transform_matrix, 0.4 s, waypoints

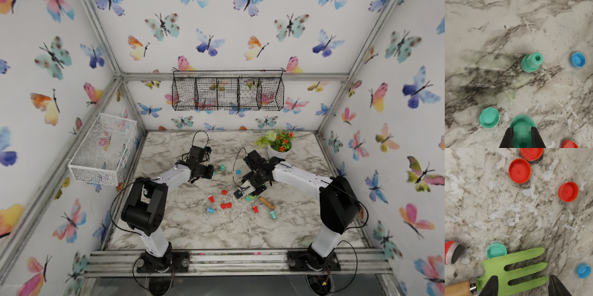R 280 -55 85, 8 27 -96, 79 57 23, 42. L 383 124 84, 45 -39 -80, -37 -90 23, 16. Camera -128 75 887, 64 -1 -77, -1 -100 1
right matrix: -0.607 0.790 0.082 0.280 0.776 0.568 0.274 -0.055 0.170 0.230 -0.958 0.085; gripper: 0.042
left matrix: 0.813 -0.370 0.450 0.383 -0.191 -0.899 -0.394 0.124 0.550 0.234 -0.801 0.084; gripper: 0.016

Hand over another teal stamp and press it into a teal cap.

right matrix: -0.666 0.744 0.054 0.268 0.745 0.667 0.005 -0.072 -0.032 0.043 -0.999 0.061
left matrix: 0.845 -0.364 0.392 0.389 -0.315 -0.931 -0.184 0.149 0.431 0.032 -0.902 0.069; gripper: 0.000
